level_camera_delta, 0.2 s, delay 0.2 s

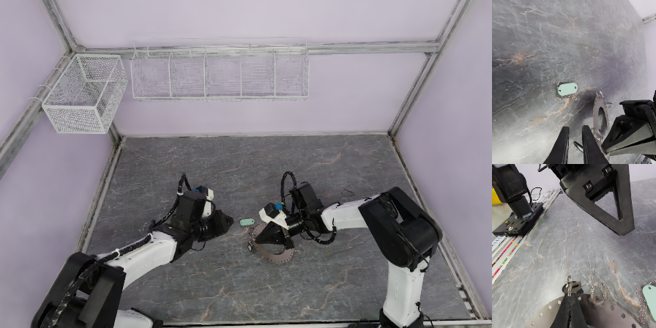R 39 800 372, -91 32 -27, -21 22 95, 2. L -56 778 419, 56 66 50, 76 -65 -1, 12. Camera 871, 0 77 64, 100 0 0

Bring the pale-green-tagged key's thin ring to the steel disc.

R501500499543484513498 L497520533485533489501
